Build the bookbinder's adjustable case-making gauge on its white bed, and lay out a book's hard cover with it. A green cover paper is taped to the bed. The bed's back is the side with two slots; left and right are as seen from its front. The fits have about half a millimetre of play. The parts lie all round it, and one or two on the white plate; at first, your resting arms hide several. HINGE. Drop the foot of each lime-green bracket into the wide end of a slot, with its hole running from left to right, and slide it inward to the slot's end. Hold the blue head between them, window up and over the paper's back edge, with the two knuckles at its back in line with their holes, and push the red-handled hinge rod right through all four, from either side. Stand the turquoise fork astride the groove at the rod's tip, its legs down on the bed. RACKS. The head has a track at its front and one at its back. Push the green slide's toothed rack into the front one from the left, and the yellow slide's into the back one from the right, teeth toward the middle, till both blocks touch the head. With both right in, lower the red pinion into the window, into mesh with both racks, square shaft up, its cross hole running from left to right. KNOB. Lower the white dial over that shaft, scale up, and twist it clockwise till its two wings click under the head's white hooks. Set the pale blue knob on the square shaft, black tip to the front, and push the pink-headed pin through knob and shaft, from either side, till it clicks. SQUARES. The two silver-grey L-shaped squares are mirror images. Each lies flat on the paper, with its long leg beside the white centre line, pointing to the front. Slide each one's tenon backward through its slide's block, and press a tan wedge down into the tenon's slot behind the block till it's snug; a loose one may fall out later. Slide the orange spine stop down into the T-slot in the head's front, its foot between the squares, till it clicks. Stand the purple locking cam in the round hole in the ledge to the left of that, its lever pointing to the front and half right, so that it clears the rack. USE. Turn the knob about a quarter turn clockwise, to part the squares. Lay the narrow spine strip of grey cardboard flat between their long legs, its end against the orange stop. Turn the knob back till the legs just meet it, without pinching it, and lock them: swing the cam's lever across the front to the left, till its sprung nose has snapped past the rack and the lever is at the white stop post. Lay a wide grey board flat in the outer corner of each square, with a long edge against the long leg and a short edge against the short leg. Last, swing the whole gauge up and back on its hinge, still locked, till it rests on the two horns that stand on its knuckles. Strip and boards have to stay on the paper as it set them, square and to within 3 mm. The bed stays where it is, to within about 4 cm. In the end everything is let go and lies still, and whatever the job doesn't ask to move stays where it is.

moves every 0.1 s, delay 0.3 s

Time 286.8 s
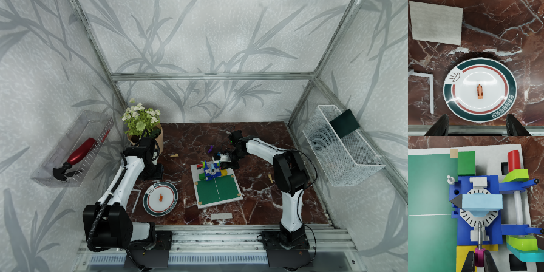C549 R524708371445583489482501598010 L441688345499599513600501503059

R494499499
R494499499
R494500499
R495500499
R496500500
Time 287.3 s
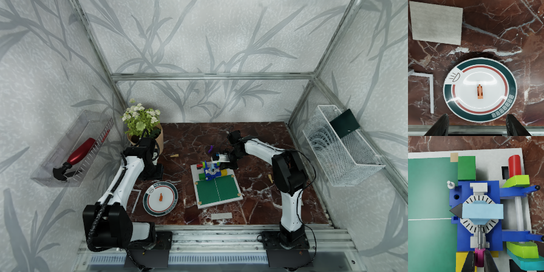C549 R522708370444582489481501598010 L441688345499599513600501503059

R498499500
hold
hold
hold
R497499500
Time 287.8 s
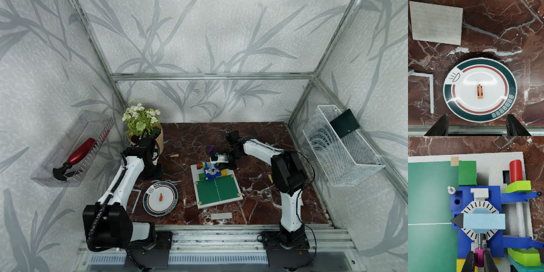C549 R521708370444582489481501598010 L441688345499599513600501503059

R495499500501500502491
R493499499
R492500499
R492500498
R492500498
R493500498
R493500499
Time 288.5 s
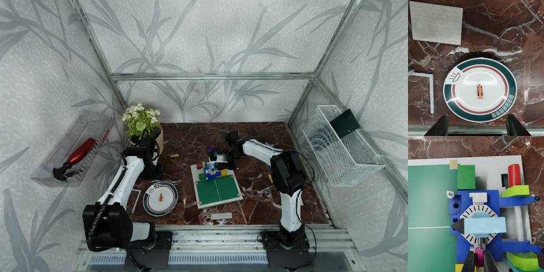C549 R519707370444582489481500598010 L441688345499599513600501503059

R493499499
R493498499500500502491
R494498499
R495498499
R497498499
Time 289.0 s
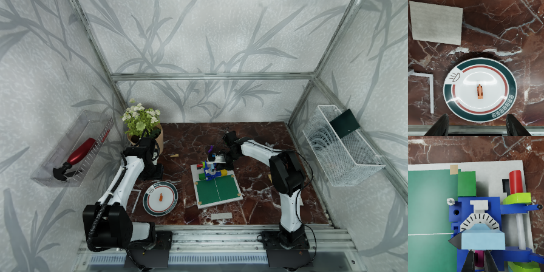C549 R517708369444582489481500598010 L441688345499599513600501503059

R498498499
R498498499
R498498499
R498498499
R498499499
R498499499
R498499499
R498499499
R498499499
R498499499
R498499499
R498499499
R499499499500499501514
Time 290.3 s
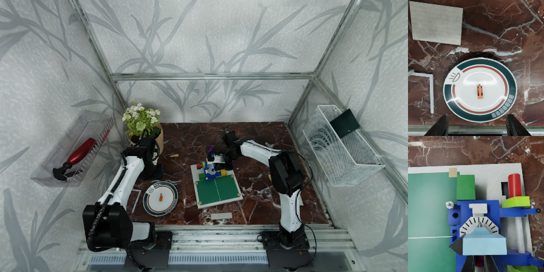C549 R516708369443582490482499598010 L441688345499599513600501503059

R500499500500500501511
R500499500500500501509
R504502499
R505502499
R506502500499501497500
R506502500499501497500
R506502500499501497500
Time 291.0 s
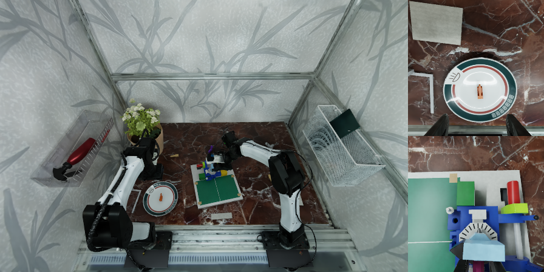C549 R514707369440580490481498598021 L441688345499599513600501503059

R505502500499501497500
R505502500
R505501501
R504501502
R502500502
R500499502
R499499503
